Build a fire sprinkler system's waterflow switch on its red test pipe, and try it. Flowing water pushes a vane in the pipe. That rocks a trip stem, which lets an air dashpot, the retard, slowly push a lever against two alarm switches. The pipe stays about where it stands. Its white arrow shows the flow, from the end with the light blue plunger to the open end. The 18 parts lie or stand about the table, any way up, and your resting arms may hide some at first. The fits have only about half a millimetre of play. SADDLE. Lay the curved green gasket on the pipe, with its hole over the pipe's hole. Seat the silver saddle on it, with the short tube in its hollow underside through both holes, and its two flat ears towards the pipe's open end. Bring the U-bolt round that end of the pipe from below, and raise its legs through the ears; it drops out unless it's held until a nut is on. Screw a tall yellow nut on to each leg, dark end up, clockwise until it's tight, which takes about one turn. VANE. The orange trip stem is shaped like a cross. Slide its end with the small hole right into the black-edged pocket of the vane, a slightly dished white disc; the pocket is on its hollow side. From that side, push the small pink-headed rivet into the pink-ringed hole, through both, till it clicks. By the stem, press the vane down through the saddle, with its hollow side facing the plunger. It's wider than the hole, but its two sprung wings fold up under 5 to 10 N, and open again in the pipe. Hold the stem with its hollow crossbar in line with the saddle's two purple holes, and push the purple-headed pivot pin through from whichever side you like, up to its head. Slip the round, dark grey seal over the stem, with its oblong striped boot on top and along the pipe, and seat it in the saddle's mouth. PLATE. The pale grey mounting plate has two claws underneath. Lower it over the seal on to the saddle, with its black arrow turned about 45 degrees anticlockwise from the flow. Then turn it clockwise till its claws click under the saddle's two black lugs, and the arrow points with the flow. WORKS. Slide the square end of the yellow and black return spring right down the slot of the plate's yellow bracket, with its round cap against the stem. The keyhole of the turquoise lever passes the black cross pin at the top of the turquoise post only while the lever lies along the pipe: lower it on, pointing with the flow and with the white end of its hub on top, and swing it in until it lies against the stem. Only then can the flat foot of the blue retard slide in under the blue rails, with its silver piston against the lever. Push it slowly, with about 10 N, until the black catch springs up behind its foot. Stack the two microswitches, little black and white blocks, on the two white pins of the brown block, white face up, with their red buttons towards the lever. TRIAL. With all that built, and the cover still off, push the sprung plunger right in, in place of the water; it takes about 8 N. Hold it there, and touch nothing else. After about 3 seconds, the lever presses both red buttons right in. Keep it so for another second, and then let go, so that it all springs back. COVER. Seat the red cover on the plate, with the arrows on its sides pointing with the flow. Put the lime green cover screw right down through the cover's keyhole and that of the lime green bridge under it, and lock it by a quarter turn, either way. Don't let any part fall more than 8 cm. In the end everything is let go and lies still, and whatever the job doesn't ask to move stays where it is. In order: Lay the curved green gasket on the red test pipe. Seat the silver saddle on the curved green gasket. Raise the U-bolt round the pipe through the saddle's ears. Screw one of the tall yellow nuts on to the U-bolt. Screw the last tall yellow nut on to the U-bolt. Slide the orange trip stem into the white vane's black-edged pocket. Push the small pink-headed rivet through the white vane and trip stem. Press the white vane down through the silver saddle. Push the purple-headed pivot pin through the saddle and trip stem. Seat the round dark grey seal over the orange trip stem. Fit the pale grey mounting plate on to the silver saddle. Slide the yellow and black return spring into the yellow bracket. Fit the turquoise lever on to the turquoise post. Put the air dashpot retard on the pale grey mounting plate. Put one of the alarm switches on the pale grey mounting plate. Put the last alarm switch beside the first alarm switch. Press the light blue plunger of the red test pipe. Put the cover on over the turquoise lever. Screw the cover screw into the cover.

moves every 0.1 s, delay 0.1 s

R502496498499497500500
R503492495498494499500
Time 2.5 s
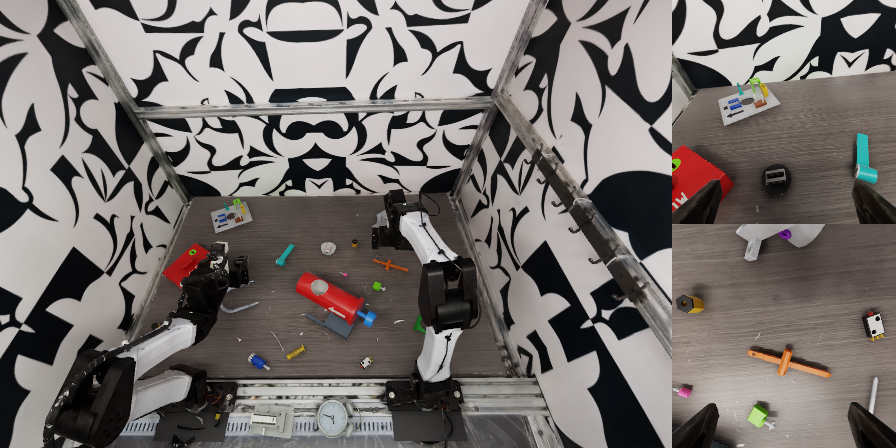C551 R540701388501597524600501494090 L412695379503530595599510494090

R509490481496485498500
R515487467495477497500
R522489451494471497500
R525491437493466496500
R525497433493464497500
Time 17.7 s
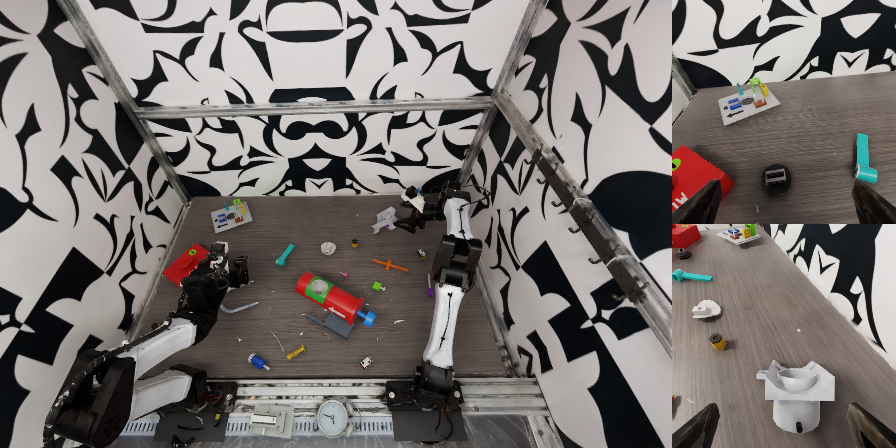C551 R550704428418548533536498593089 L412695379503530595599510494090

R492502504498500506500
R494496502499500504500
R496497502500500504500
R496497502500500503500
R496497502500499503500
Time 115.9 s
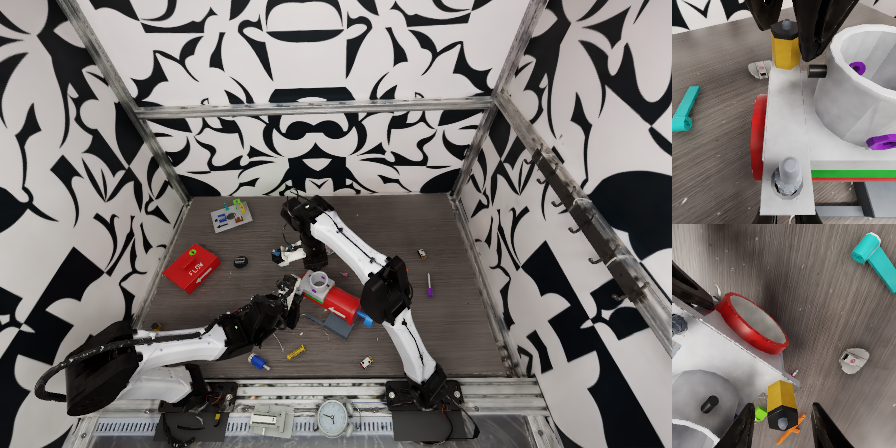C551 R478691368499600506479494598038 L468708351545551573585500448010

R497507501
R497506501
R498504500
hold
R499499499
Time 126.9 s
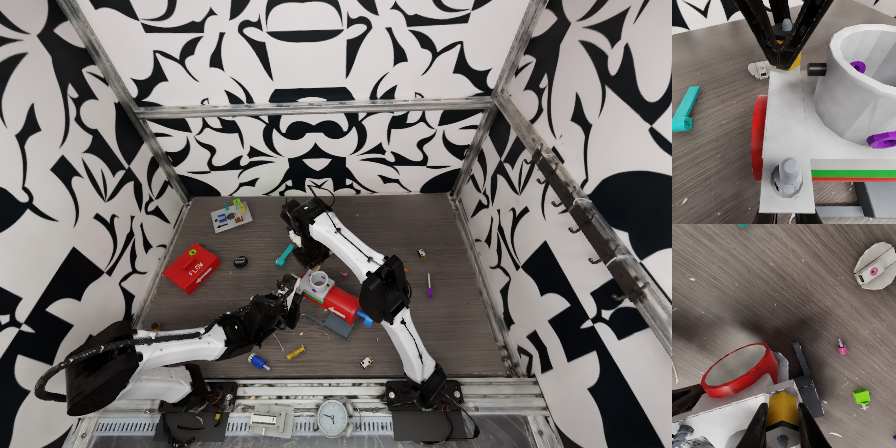C551 R478694367498600501577500563019 L468708351545551573585500448010

R500500500500499500482
R500500500500499500482
R500500500500499500520
R500500500500500500520
R500500500500500500518
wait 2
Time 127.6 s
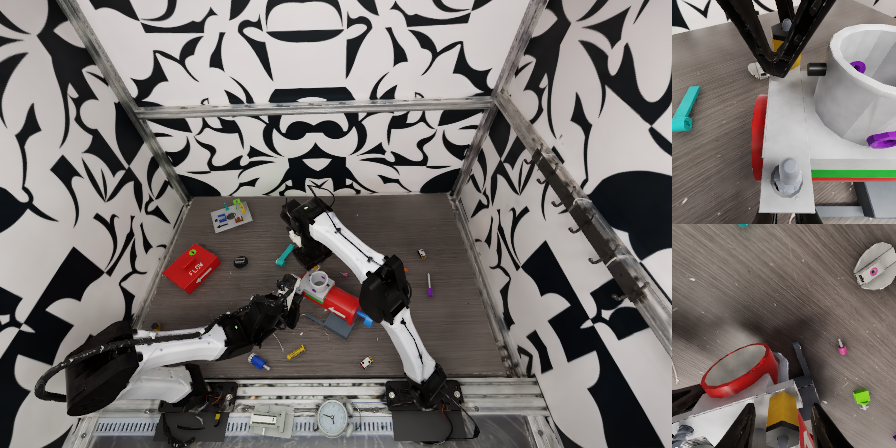C551 R478694367498600501577500563038 L468708351545551573585500448010

hold
hold
R501499499
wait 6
R500498500
R500498500
R500498500
R500497500
R500497500
R500497501
R500497500
R500497500501500500463
R500497501501500500463
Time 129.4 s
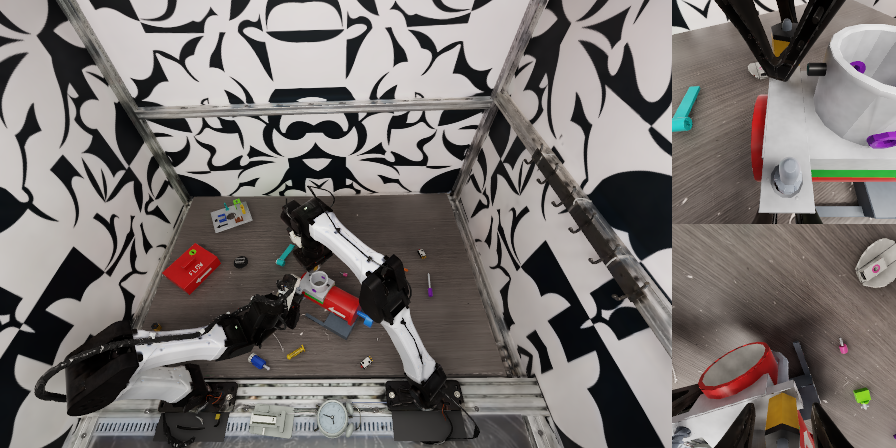C551 R479694366499600501577500563028 L468708351545551573585500448010

R500497501501500500483
R499497501501500501483
R499497501501500501483
R499497501501500501521
R500497500500500501521
R500497500500500501518
R499497500
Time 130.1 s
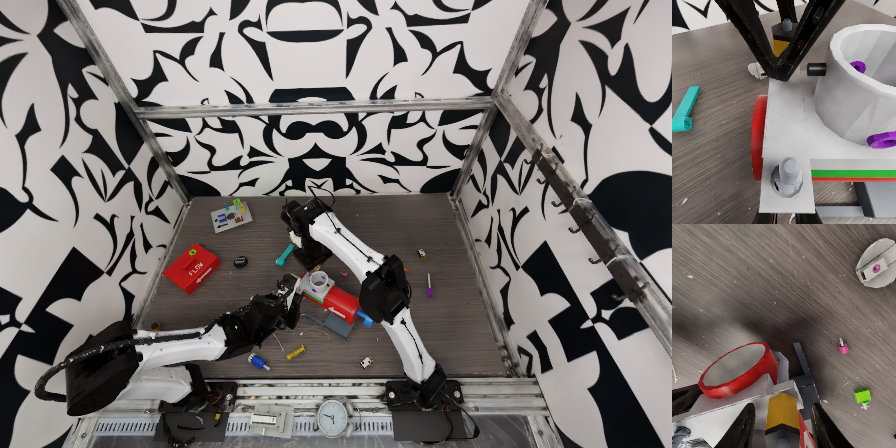C551 R479694366499600501577500563038 L468708351545551573585500448010

R499497501
R499498501
R499498501
hold
hold
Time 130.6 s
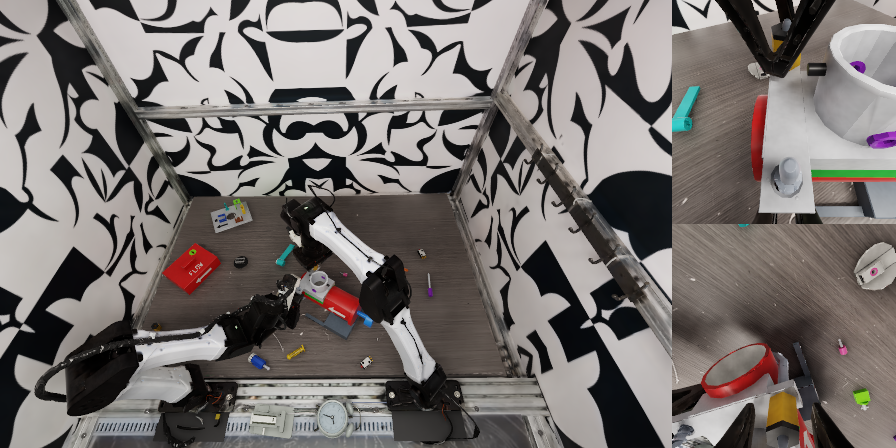C551 R478693367498600502577500563038 L468708351545551573585500448010

hold
R501502499
R501502499
R501502499
hold
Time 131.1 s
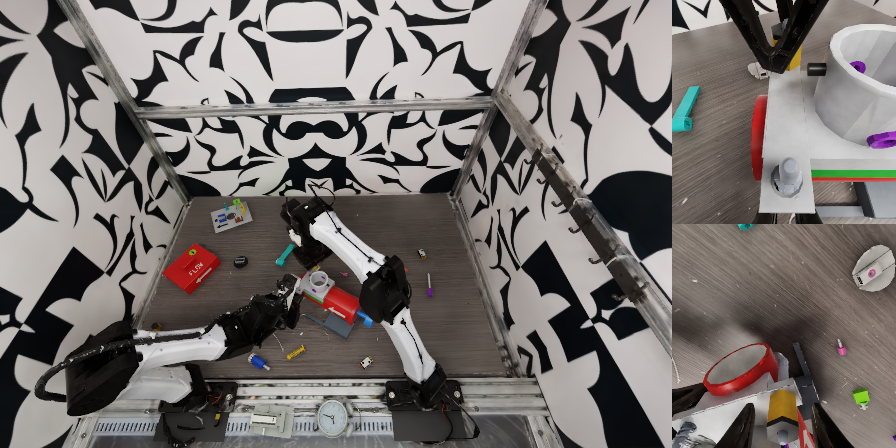C551 R478693367498600502577500563038 L468708351545551573585500448010

hold
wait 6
R500502500500500499462
R500502500500500499462
R500501500500500499483
R500501500500500499483
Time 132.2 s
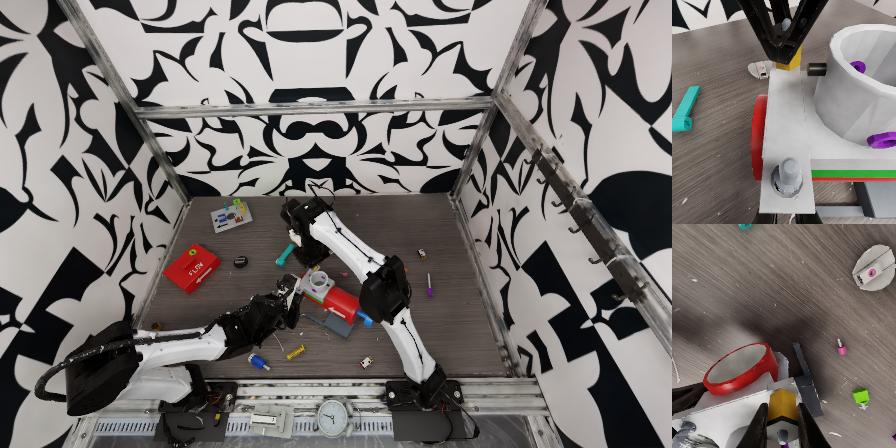C551 R478693367498600502577500563019 L468708351545551573585500448010

R500501500500500499482
R500501500500500499520
R500501500500500499520
R500501500500500499518
R500502501
R499503501
R499503501
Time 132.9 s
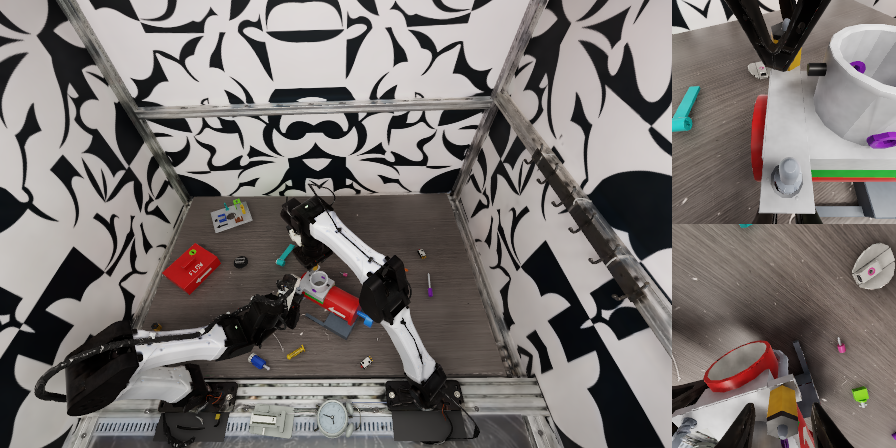C551 R478692367498600502577500563038 L468708351545551573585500448010

R499503502
R500502502
R500501502
hold
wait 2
R500500501501500501463
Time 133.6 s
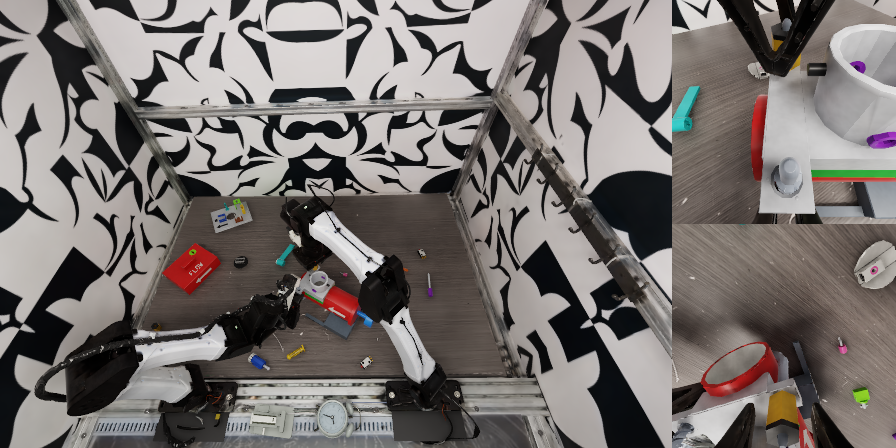C551 R478693367499600501577500563038 L468708351545551573585500448010

R500500500501500501463
R500500500500500500483
R500500500500500500482
R500500500500500500482
R500500500500500500520
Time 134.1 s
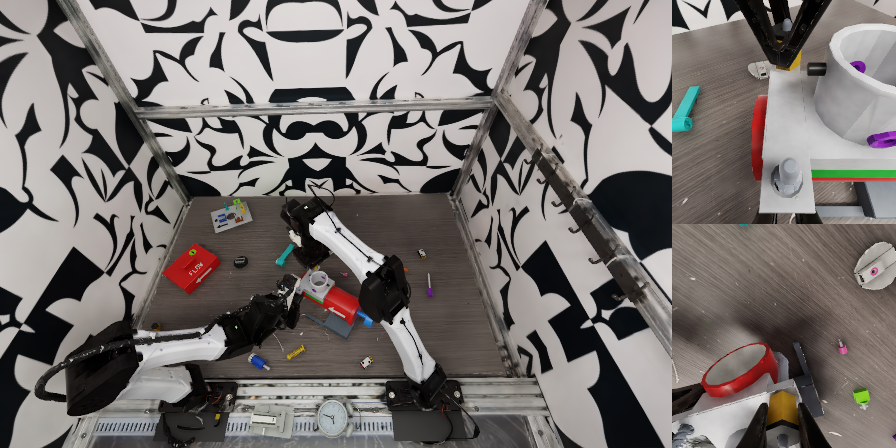C551 R478694367498600501577501564019 L468708351545551573585500448010

R500500500500500500520
R500500500500500500518
hold
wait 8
R500499500500500500495
R500499500500500500495
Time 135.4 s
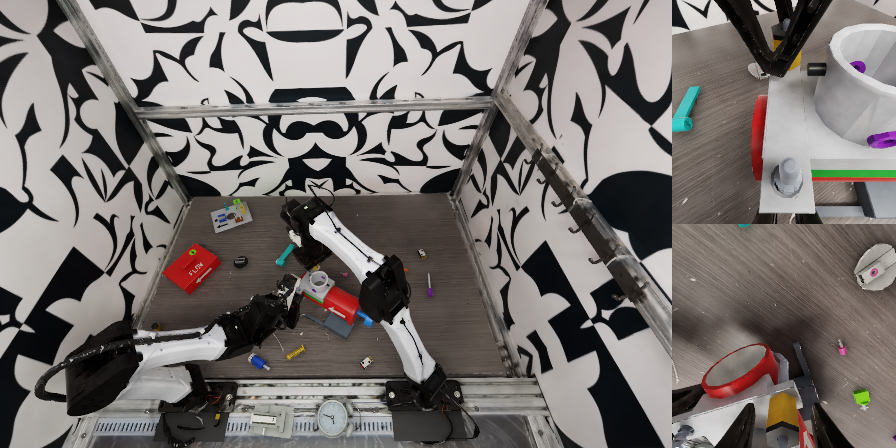C551 R478694367498600501577501564037 L468708351545551573585500448010

R500499501500500500494
R500499500500500500494
R500499500500500500494
R500499500500500500494
R500499501501500500494
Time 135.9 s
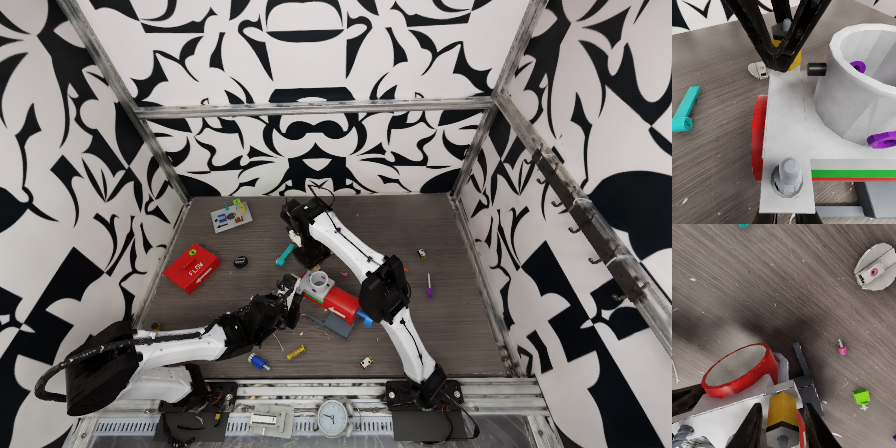C551 R478694367498600501577501564027 L468708351545551573585500448010

R500499501501500501494
R499499501501500501494
R500500500500500501494
R500500500500500500494
R500500500500500500495
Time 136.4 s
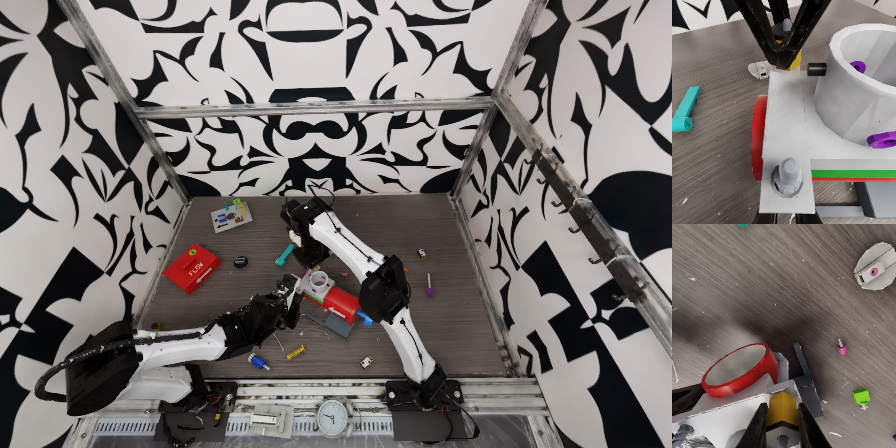C551 R478694367498600501577500564019 L468708351545551573585500448010

R500500500500500500495
R500500500500503500507
R500500500500506501500
R500500500500514501500
R500500500499521501500
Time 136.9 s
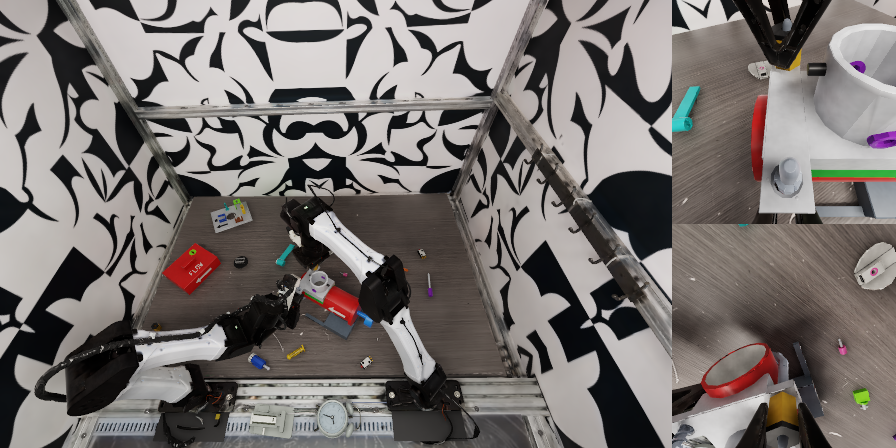C551 R478694367498600501578500563019 L468708351545551573585500448010

R500500500499528502500
R500500500499532502500
R500500500499529502500
R500500500499526502500
R500500499499520501500
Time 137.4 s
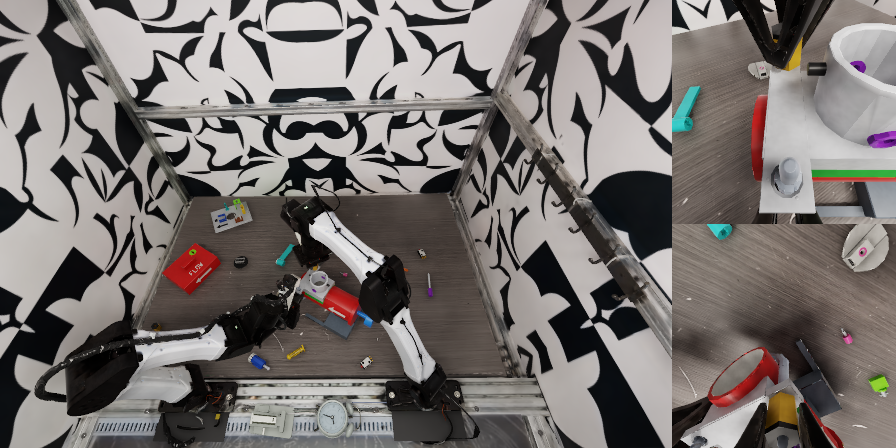C551 R478694367498600501589501545020 L468708351545551573585500447010

R500500500499515501500
R500500500500512501500
R500500500500510501500
R500500500500509501500
R500500500500512501500
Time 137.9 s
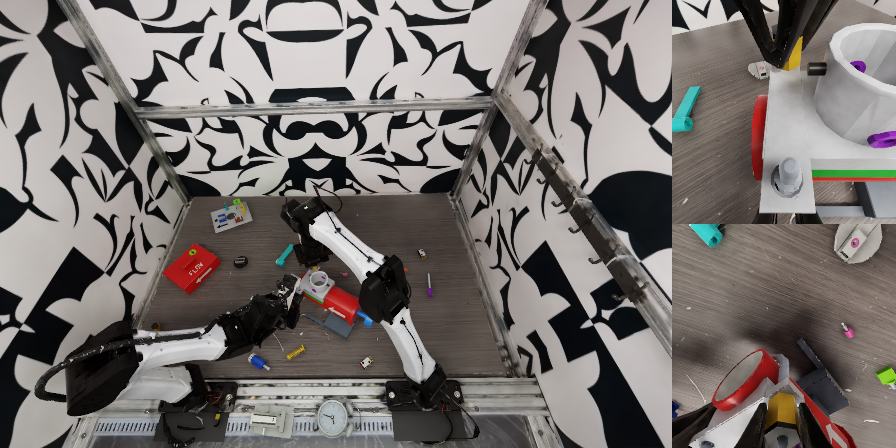C551 R478694366498600501593502537020 L468708351545551573585500447010

R500500500499514501500
R500500500499520501500
R500500500499525502507
R500500500498530502500
R500500499498532502500
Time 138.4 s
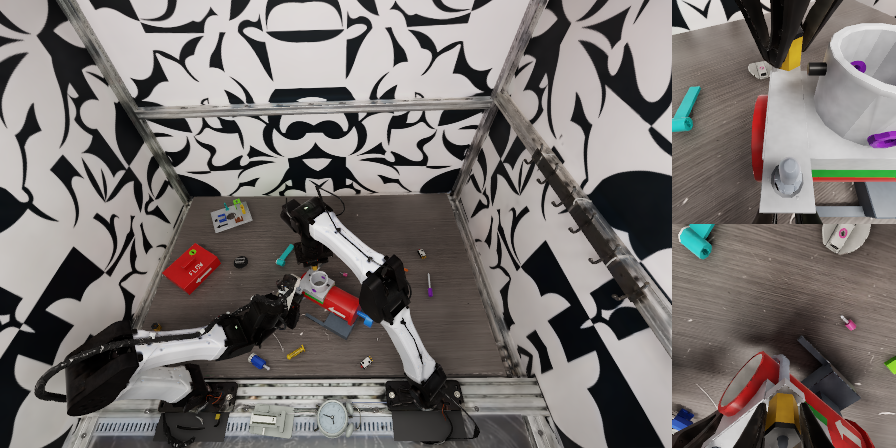C551 R478694366497600501597502522021 L468708351545551573585500447010

R500500499498527502500
R500500499498522502500
R500500499499514501500
R500500498499508501500
R500500498499504501500
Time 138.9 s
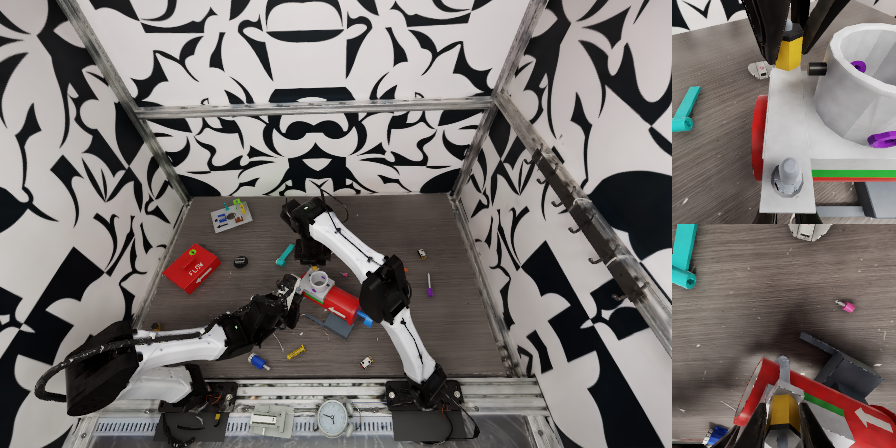C551 R478694366497600502600503495021 L468708351545551573585500447010

hold
hold
hold
hold
R500499499499500500515 L500500500500500500516
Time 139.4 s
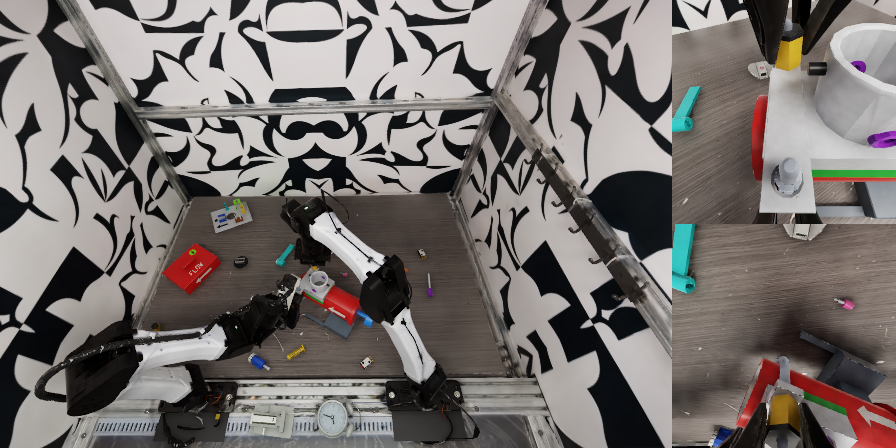C551 R478694366497600502600504492021 L468708351545551573585500448010

R500499499499500500515 L500500500500500500516
R500499500500499500510 L500500500500500500514
hold
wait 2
R500495501 L498496496
R501490500 L495492492
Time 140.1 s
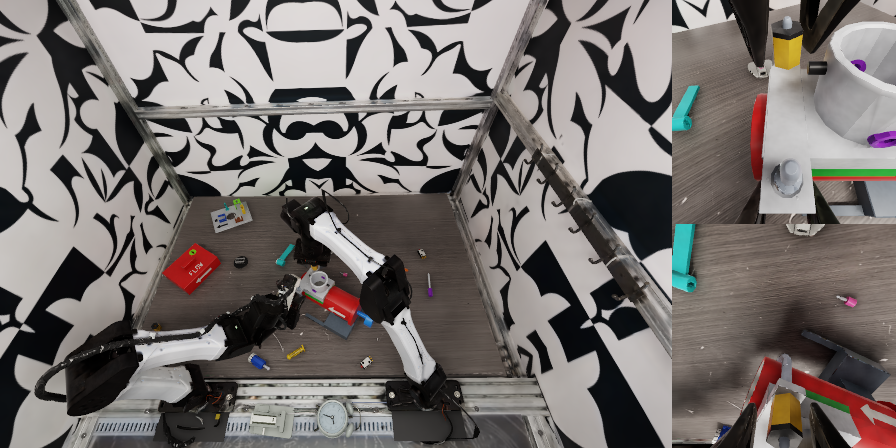C551 R478694366496600501599505491035 L468708351545552573585500447025

R500489501 L492488487
R501494500 L490485486
R501500499 L489489487
R501504499499499498500 L487496489500498503500
R500505500 L488500491499498504500
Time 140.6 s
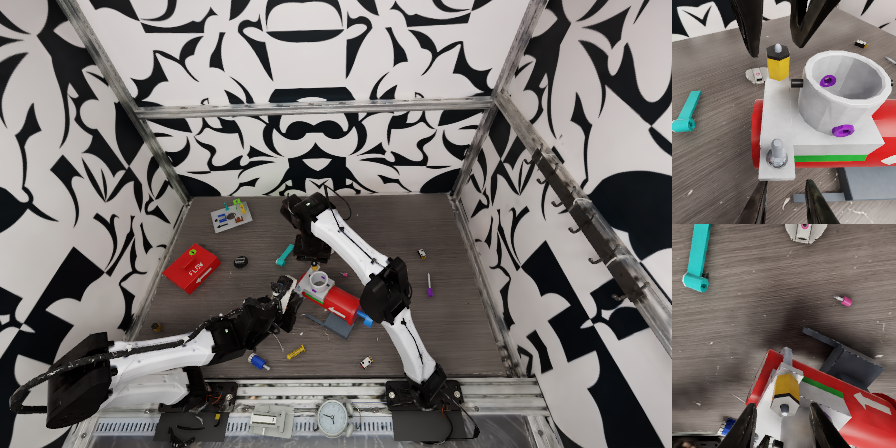C551 R478688366494600503599506491035 L467702347548550572584498446025

R500505501 L490501494500497504500
R500505501 L490500495500497503500
R500505501 L491498495500498502500
R500505501 L491495495
R500505501 L492494494
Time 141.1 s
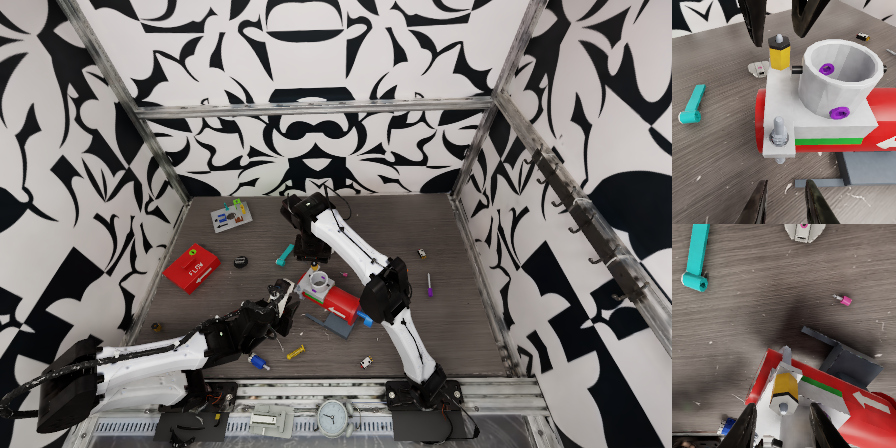C551 R478688366494600503599506491035 L465701344546552572584500446025

R500505501 L494497496
R500505501 L495499498
R500505501 L495500500501498501500
R500504501 L496499501
R500504501 L496498501
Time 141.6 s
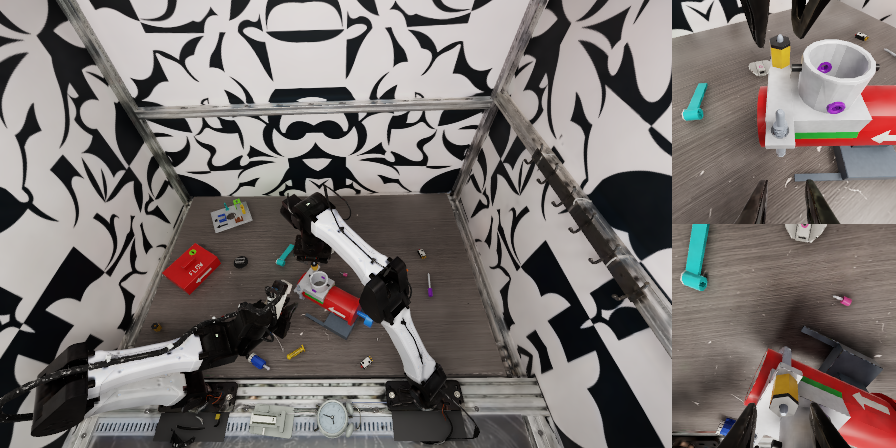C551 R478689366494600503599506492035 L464700342546552572584500446025

R500502501 L496498501
L497499501
L498500500
L499502500
L499502499
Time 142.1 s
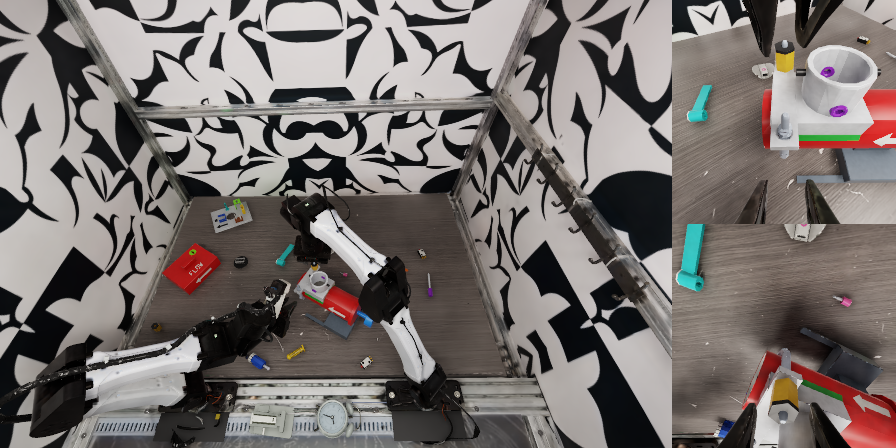C551 R478690366495600502600505492035 L463699343546551573585500447025

L499502500
hold
hold
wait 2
L498497500499497502500
L495494500498494504500
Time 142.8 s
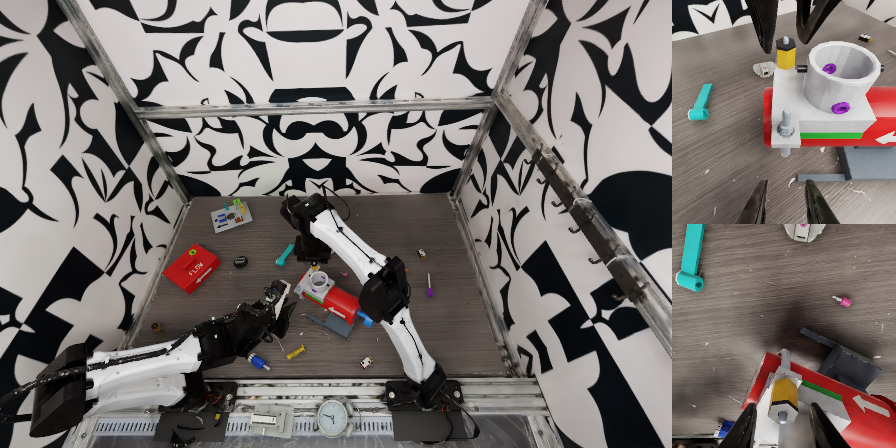C551 R478690366495600502600505492035 L463700343545552573585501447025

L479491500494487509500
L464487501491481511500
L443493500488476514505
L427502496484474516505
L416511494482473516506
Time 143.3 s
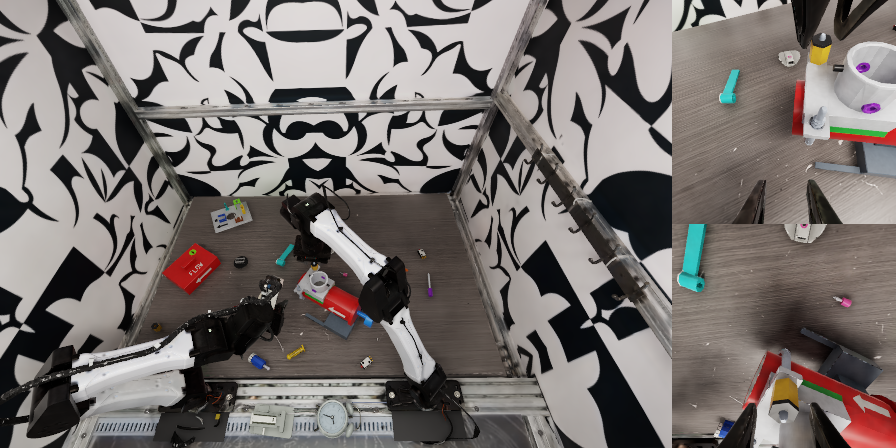C551 R478690366495600503600505492035 L450697343525563574593506464030

L414513492480474515500
L416514489479476513505
L421513487478478509500
L426513485478480505505
L431513484478483503500
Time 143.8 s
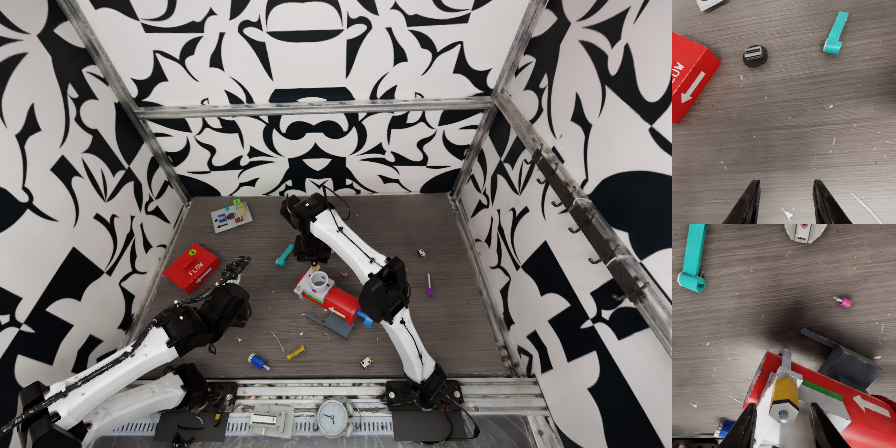C551 R478689366495600503600505492035 L418702342491578562599513497036

L437513484478486500505
L442512486478488498500
L445512488480490494500
L447511491481491492500
L447513493482491489500
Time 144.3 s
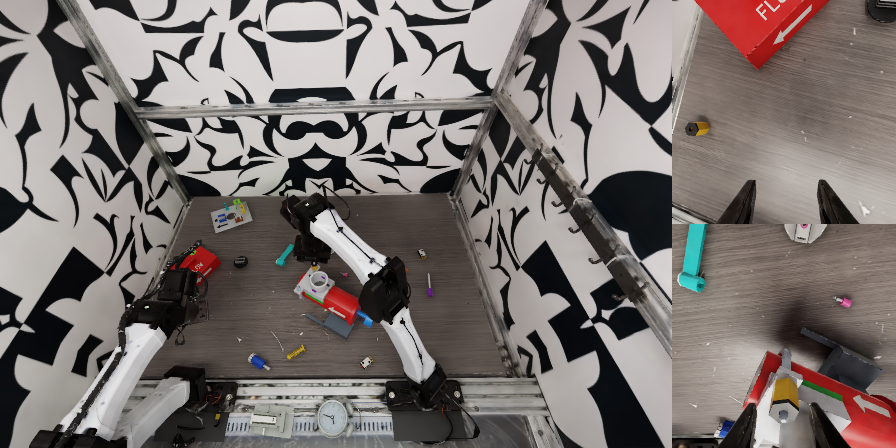C551 R478689366495600503600505492035 L387707336475590536595515528042

L448512496484490488500
L446512499486488485500
L445512501489486484500
L448511503491484483500
L454513502493483482500
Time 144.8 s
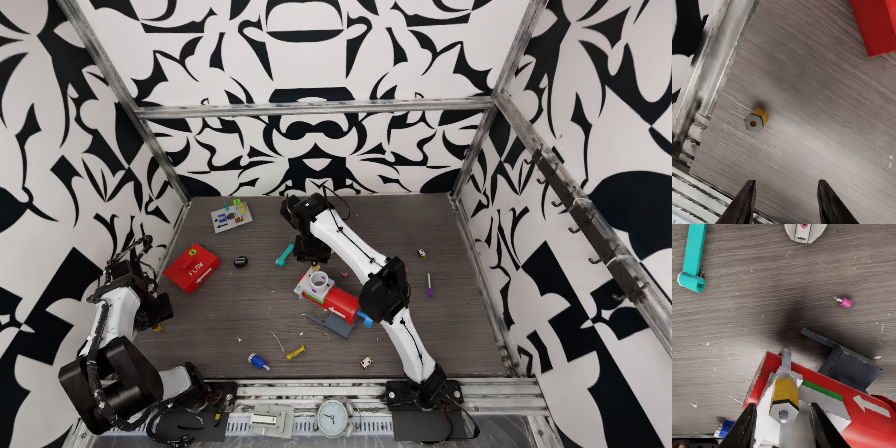C551 R478690366495600503600505492035 L361715332484598507585511552042

L473510502496486484500
L489507500497490486500
L504502500499495490500
L507500500499497492500
L507499500499498494500
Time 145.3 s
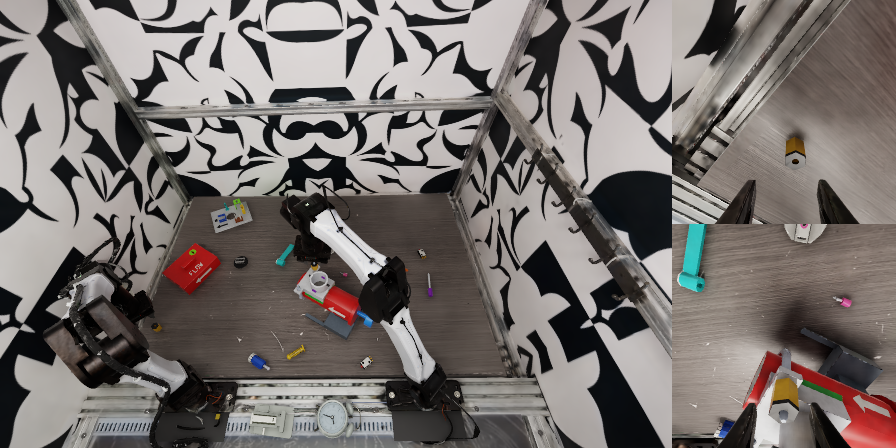C551 R478690366495600503600505492035 L349719332495600500577504564042

L506499500499499494500
L506499500500499495500
L505500500500499495500
L505501500499499496500
L503500500499499497500
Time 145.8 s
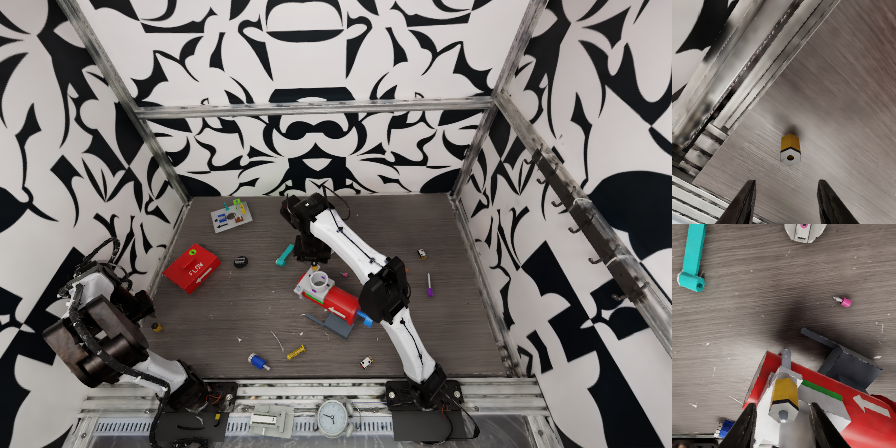C551 R478690366495600503600505492035 L351719332498600500576501564042

hold
hold
hold
hold
hold
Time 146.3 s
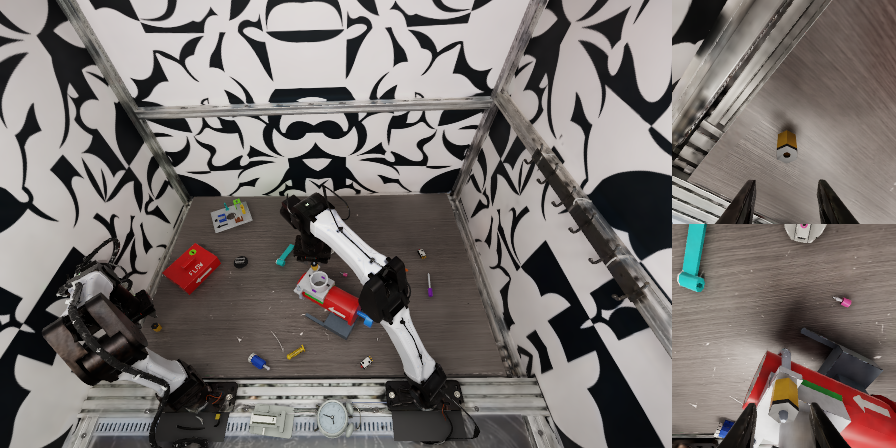C551 R478690366495600503600505492035 L352719332501600499576500565042

hold
L500507499
L500513499500501500500
L501521499500502500500
L503525499
L503523500500503499500
L501519502
L500517502501503501500
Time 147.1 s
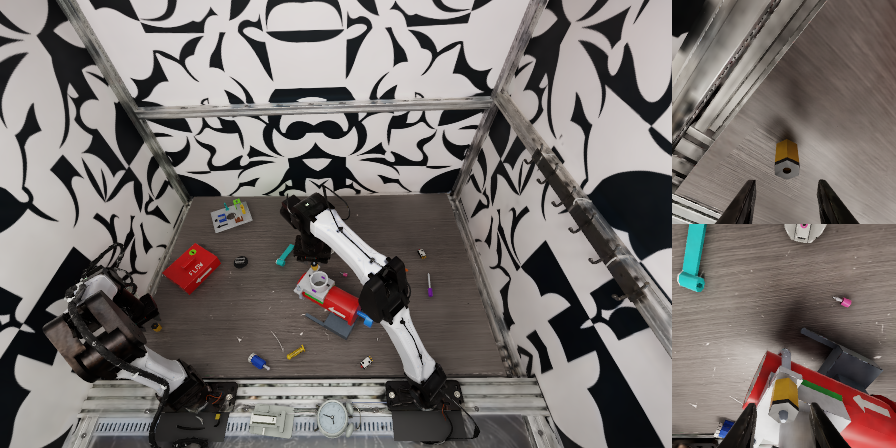C551 R478690366495600503600505492035 L352724331502600499576500565042

L500516501
L501514500
L501513501
L501514500
L502515500
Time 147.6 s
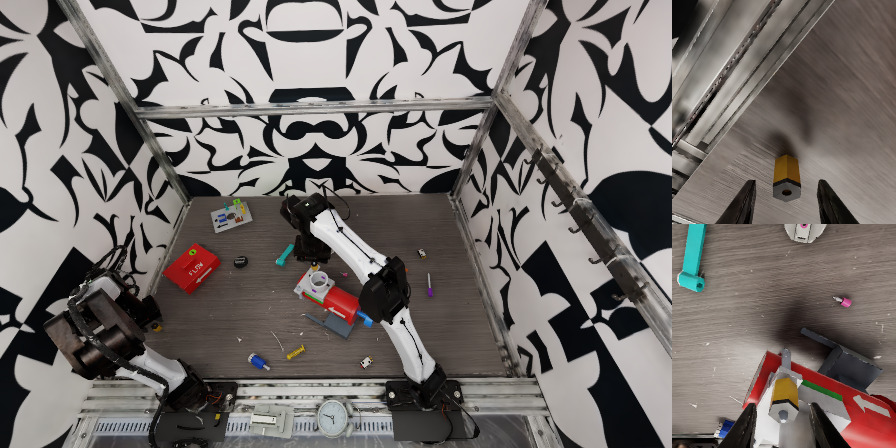C551 R478690366495600503600505492035 L352728332501600500576500565042

L503513499
L502509499
L502506499
L502506499
L503506499
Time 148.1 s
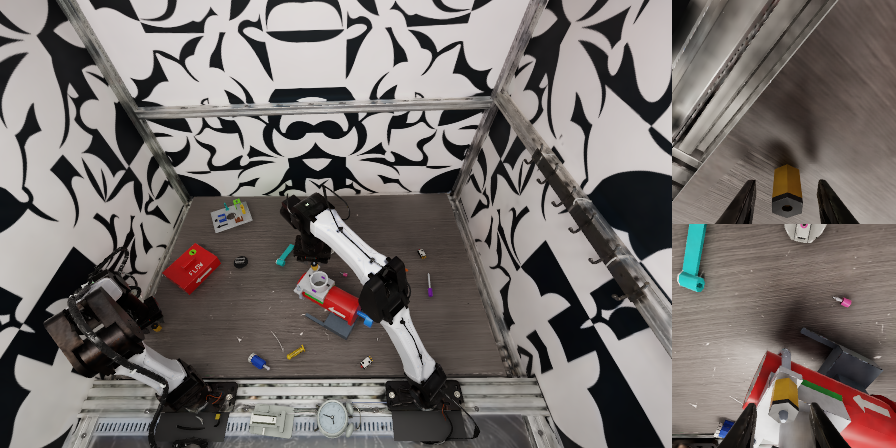C551 R478690366495600503600505492035 L351730332501600500576500565042

L503506499
L503505499
L502503499500501500460
L501501500500501500460
L500500500500500500480
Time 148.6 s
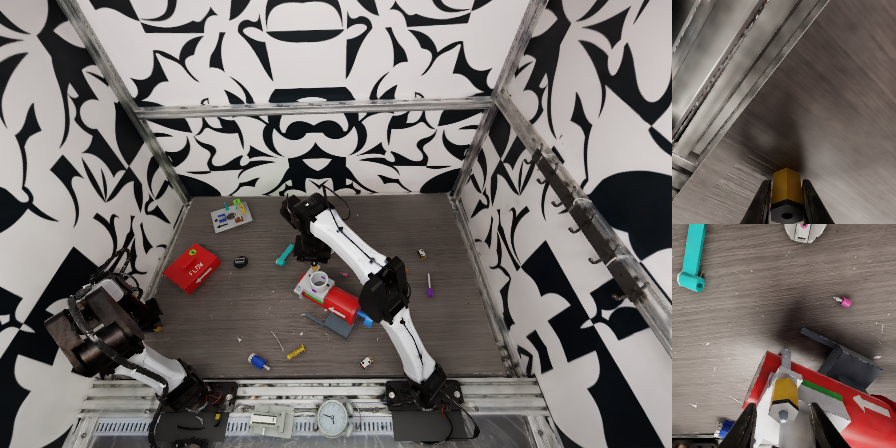C551 R478690366495600503600505492035 L352731332501600499577500564019

L500500500500500500482
L500500500500500500482
L500500500500500500482
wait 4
R503495500 L500494500
R507490499501499500500 L500487500
R520484499503499501500 L508476501
R533479498504499501500 L515465502
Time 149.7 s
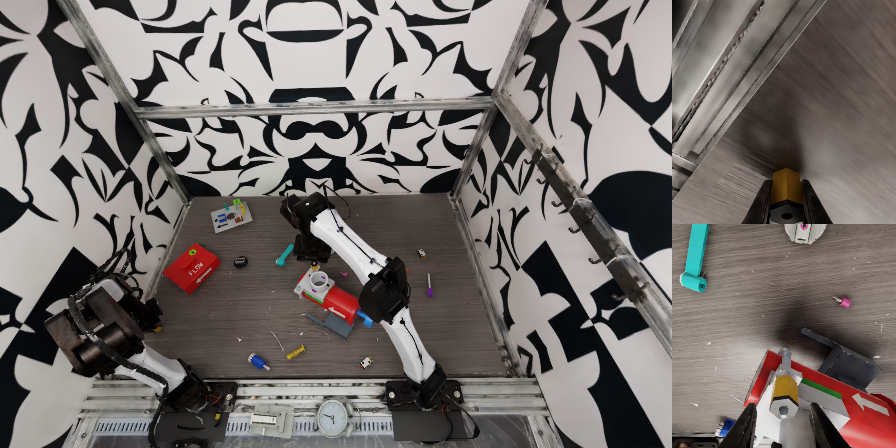C551 R478689366495600503600505492035 L352731331502600499577500564019

R535475498505499501500 L515462504
R541469498507499502500 L522462504502497501490
R550469495507499500500 L530466502501495500490
R550474494508498501500 L538467502500494499490
R534480498507497501500 L529473501500494499490
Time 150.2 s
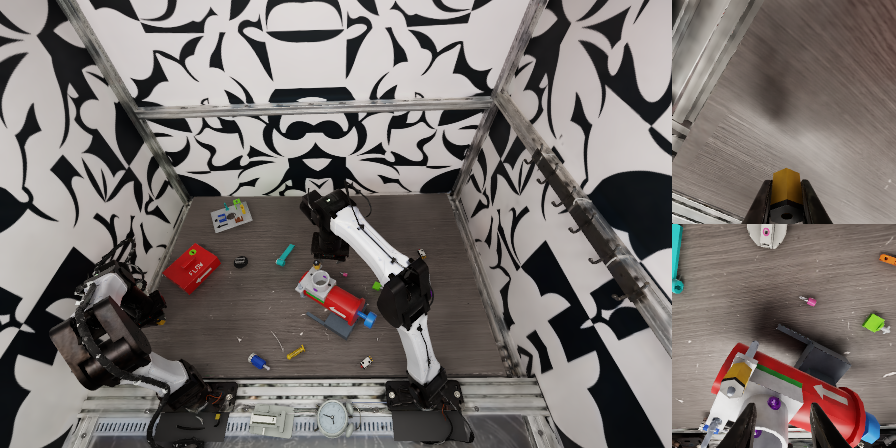C551 R493684365495600504599505491036 L361721334501600500579499561019

R531484500508496502500 L529474501500492499490
R533487501508496502500 L532474502500491499490
R542488498507497501500 L538471503500491500490
R532485500508497502500 L529474502501491500490
R531484500509497503500 L529475501501490500490
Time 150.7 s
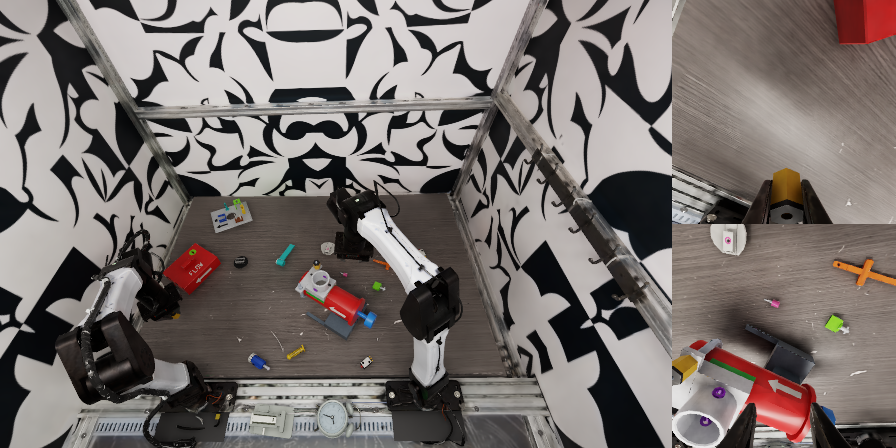C551 R508681364495600508599505491036 L374714336502600499578499562019

R533488499508496502500 L532476501501489500490
R540490497508496502500 L539474503501490500490
R531489499507496502500 L529477502501491501490
R530489498508496503500 L527477501501489500490
R530490498508495503500 L531477500501488500490
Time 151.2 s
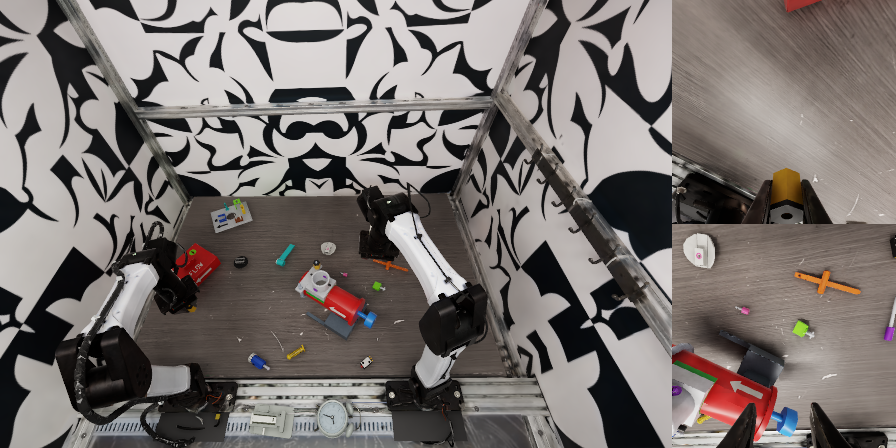C551 R523678364495599514599506491036 L388708338502600500576498566019

R537493496508495503500 L538475502501489500490
R529491498507496503500 L529478500501490500490
R527491498508495503500 L527479500501488500490
R528493498508494503500 L529479500500488500490
R535496496508494503500 L538477502501489500490
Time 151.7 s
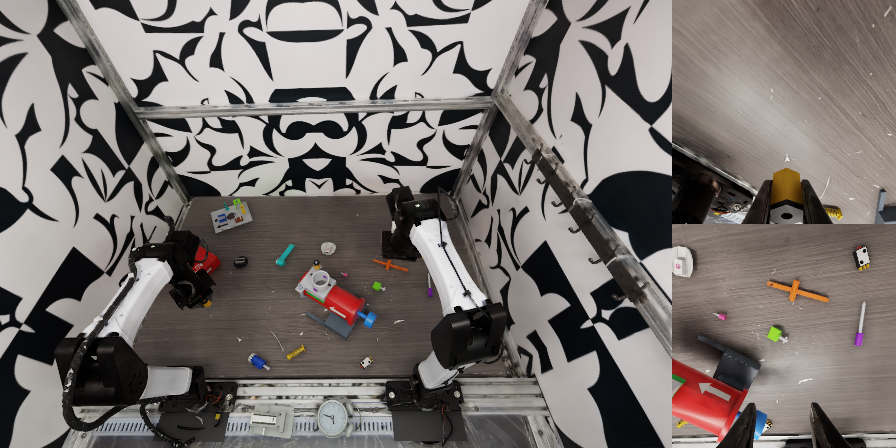C551 R537677363495598518599507492036 L401702340503600500572498570019

R527494498508495502500 L528482501500490500490
R521494499508493502500 L527485500499488500490
R519496500509493503500 L529485500498488501490
R524498499509493503500 L537481502499489501490
R519496499508495503500 L527484501499490501490
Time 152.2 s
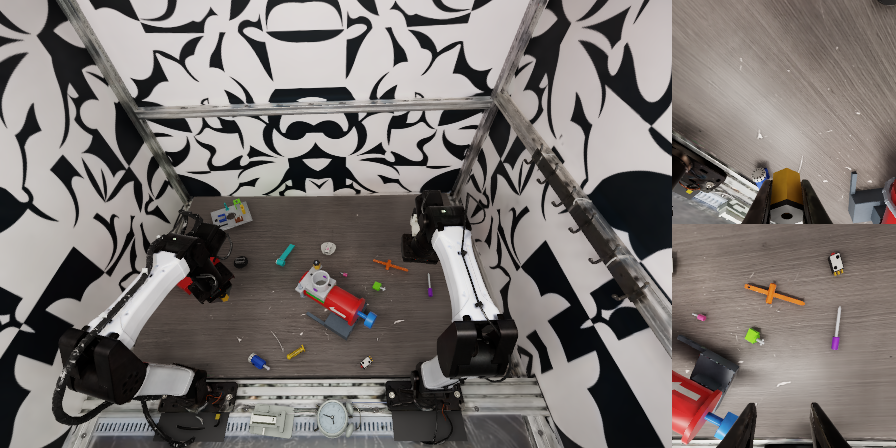C551 R550678361494597522599508493036 L416697342504600501568496573019

R507495501509494502500 L525485501499489501490
R500497501508493502500 L527485500499489501490
R499499500508494503500 L536483502499490501490
R498498501507495503500 L527486501499491501490
R498496502507497502500 L525487501499490501490
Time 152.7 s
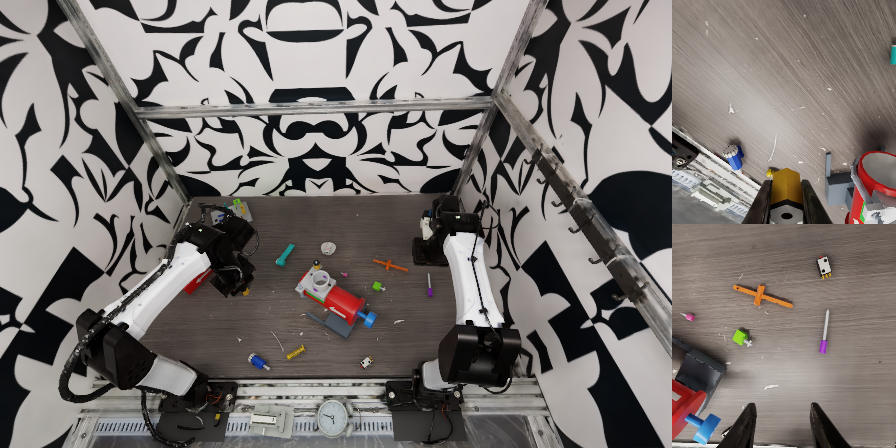C551 R556679361492597525600509497036 L431692344505600502565495576019

R496494502507497502500 L527487500499489502490
R495494501506497502500 L535484502499490501490
R495494500506498502500 L527488500499491502490
R495494501505498502500 L524489501499491502490
R496495501504498502500 L526489500499490502490
